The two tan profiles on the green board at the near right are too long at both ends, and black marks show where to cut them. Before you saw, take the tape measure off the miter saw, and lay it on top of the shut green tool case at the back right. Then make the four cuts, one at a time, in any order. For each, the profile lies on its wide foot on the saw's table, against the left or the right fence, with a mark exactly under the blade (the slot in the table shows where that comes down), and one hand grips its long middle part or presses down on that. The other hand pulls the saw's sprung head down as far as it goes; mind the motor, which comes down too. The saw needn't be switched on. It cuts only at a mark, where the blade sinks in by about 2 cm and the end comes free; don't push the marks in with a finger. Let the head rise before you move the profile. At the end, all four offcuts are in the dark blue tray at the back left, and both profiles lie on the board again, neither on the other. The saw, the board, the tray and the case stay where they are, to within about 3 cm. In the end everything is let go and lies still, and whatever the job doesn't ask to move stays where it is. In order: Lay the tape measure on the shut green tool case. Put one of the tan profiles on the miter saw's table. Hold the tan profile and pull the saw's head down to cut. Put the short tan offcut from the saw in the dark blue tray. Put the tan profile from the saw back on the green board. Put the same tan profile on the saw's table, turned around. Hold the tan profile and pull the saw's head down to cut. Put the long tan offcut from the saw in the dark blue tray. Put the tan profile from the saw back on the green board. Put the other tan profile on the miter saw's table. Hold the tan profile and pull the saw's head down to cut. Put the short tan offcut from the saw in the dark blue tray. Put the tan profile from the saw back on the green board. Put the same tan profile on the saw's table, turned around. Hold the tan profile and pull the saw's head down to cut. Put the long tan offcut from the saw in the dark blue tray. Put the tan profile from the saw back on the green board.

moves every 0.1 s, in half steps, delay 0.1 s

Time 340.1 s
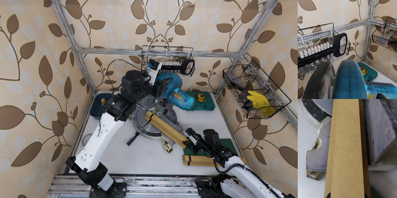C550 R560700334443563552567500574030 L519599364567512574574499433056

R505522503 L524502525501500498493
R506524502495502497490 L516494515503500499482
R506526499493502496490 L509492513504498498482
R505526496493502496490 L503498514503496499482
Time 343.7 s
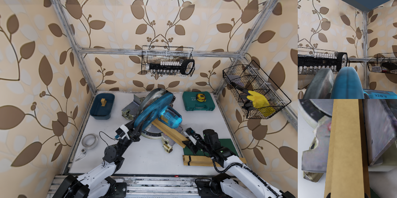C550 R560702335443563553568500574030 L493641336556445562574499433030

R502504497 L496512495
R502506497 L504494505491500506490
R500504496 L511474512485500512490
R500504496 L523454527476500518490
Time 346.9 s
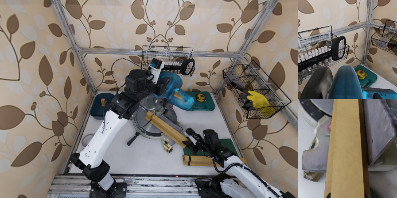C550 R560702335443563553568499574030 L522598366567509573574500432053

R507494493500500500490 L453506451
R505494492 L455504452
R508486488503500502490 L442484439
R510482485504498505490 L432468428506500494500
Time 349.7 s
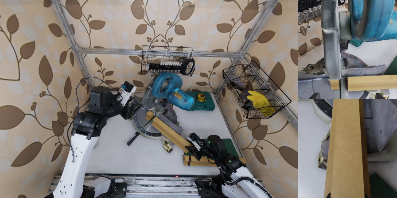C550 R562697326442561554568500573030 L489620346567539563568500427058

L500488486
L500496493
R503504499
R503504499 L500504504
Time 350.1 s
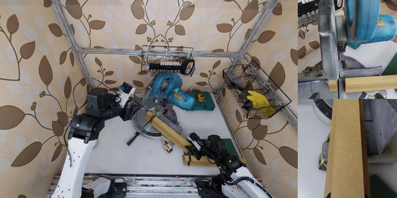C550 R561697326441561554568500574030 L489619343569537562567500426058

L500500504
L500498504
L500498504
L501498503
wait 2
R497506491 L500520512498498499506
R491510485498500496490 L498540518496496500506
R487516475 L497566527492494497508
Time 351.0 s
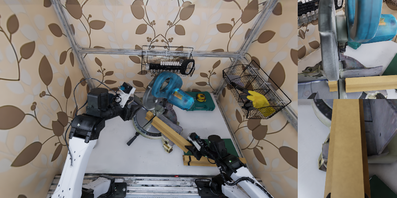C550 R561696326441560555568500574030 L489622345569538562567499426063

R484524469494502494490 L494570527494492498505
R489532469493506493490 L494564527498492496500
R501536479491510492490 L493558529499490494506
R513536491492512490490 L491558532500488493506
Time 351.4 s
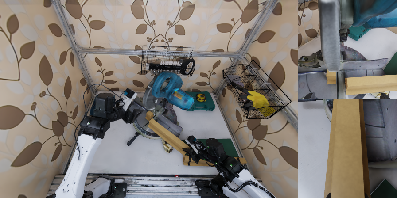C550 R556696321438559552564500577030 L489637349567542561569494428070

R518532502492512490490 L493558533499488494500
R515528503494510491490 L492558535500488496506
R512526500495506492490 L492558535500488496506
R510524499495504492490 L491560537499488494500
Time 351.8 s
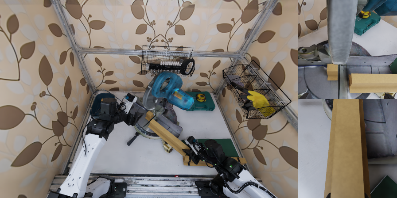C550 R557696321441560554567500574030 L489648353566544561571491430077

R508524498497502493490 L492562538499488494506
R507518497497502493490 L493564541499488494506
R504508498 L494570543496488495500
L492572542495488497505
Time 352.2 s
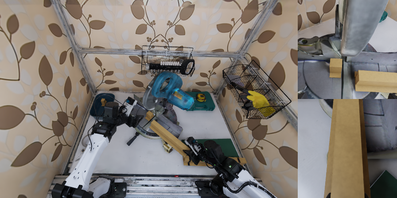C550 R558699321444563554569499573030 L488662358564545562574487434084

L492570542496488495505
L491564540498488496500
L494544532499490497500
L493532529499490497506
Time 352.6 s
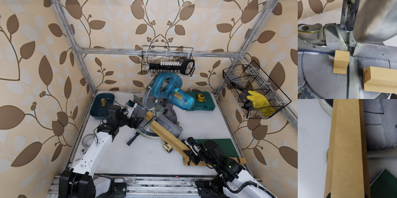C550 R558700321444563554569499573030 L487675363562548562576483437089

L494526525501490498506
L493532522499490497500
L493536519497492498500
L494530517497492498500
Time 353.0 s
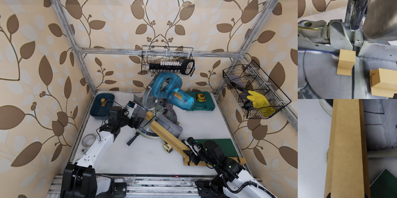C550 R558700321444563554569499573030 L487679365561547564577483439094

L495522516498492499500
L495520511498494499500
L495520511497494498500
L495524511496494500500
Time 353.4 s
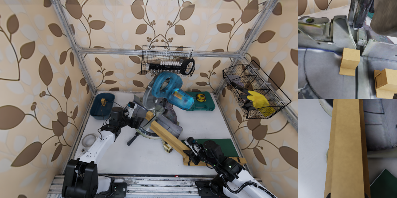C550 R558700321444563554569499573030 L487682367561546565578483439094

L495524508496494500500
L494518506496494500500
L495512504496494500500
L495508504496494500500
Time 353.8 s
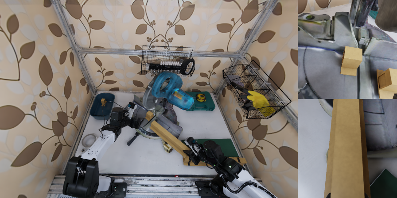C550 R558700321444563554569499573030 L487684368560547565578482440094

L495508504496496500500
L495508504
L496508502
L496506502
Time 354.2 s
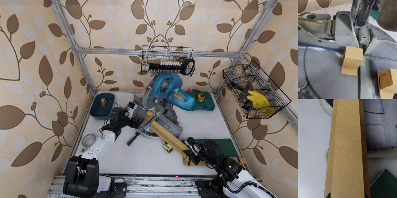C550 R558700321444563554569499573030 L487684368560547564578481441094

L497504501
hold
hold
R499502502
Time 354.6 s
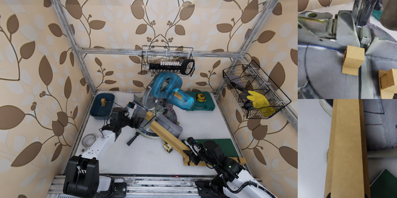C550 R558699321444563554569499573030 L486684368559548565579481442094

R499508502
R499516502
R500526500
R499526502500500500535
R500526500498500499535
R502526497497500498526
R509540487488500492500
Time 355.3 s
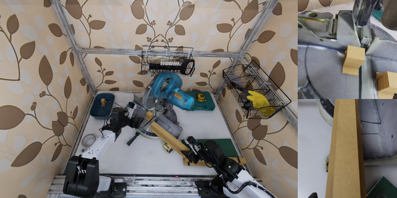C550 R557696323441557558569497573064 L486684368559548565579481442094

R511548483485500490500
R512552481485500490500
R512550481485500490500
R511544483487500491500 L512518510
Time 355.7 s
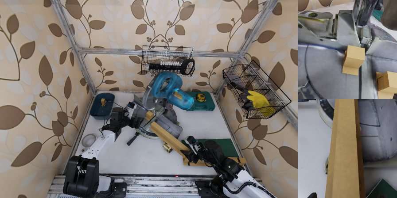C550 R557699322442558557569498573064 L486685368559548565579481442094

R509528487490500494500 L526534522
R505518492493500496500 L541550536
R503510495 L552552541
R501506498 L558544547508500498500
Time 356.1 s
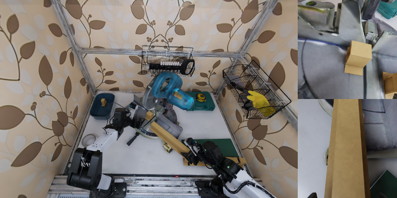C550 R558702321444562554569499573064 L490694372559551563579479443094

L542518539511498498500
R495498504496500495500 L543510544512498496500
R493498507491500492500 L548506555514498497500
R491494511492500490500 L551506554512500496500
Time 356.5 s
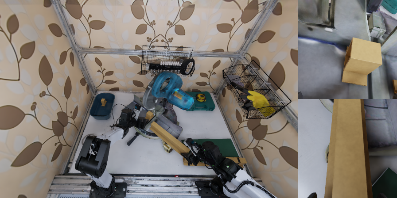C550 R558705320445567550568500574064 L495703377558552563580479443094

R485478524489502484500 L553502555512500496500
R478470531484502478500 L548490555514498497500
R476472537477504469500 L542490546511498498500
R479480536475506465500 L535492534507500497500
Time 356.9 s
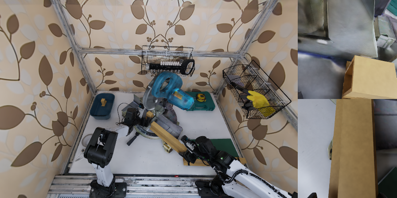C550 R554704322451576543566501575064 L501706383558550564580481443094

R482488531473506461500 L523492520504500498460
R485486531473506461500 L516492512504500498460
R484492532471506460500 L515490507504500498460
R482496531469506459500 L515486507504502498460
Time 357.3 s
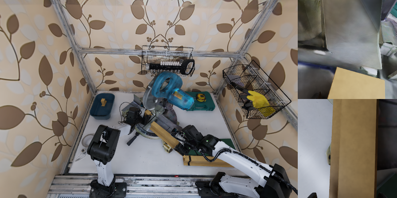C550 R547702329468591527566501575064 L503707386557550565580481443046

R478502534468504458500 L515486507504502498461
R475506536466504457500 L516486505504502498470
R470510540467504455500 L516488505504502498470
R467512541465502454500 L516488505504502498470
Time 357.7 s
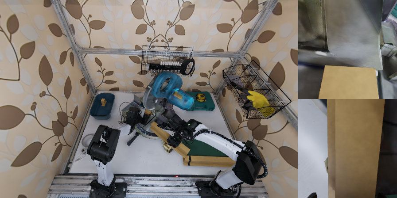C550 R539704337485598511567502574064 L503707386557549565580482443038

R486508522475502465500 L516488505
R512502500483502475500 L494474501
R534494481490502482500 L475460498
R525488487496502488500 L452444498
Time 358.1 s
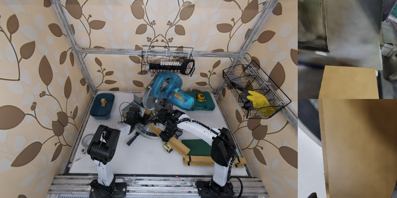C550 R534706341496600501567502574064 L503707386557549565580481443038

R517488496500502493500 L433430493
R512486500502502494500 L416418494506502499490
R509488501 L439432492506504499490
R505490503 L443446497504508500490
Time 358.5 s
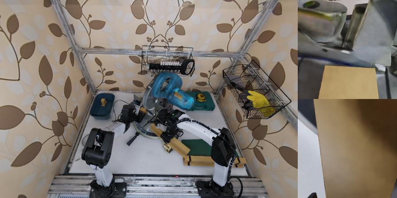C550 R536706340500600500567500574064 L493700386556549566582480446038

R504494500 L438456503504510500490
R502496501 L423456510503508502490
R499496502 L434458507504506500490
R499496502 L440462509504508500490
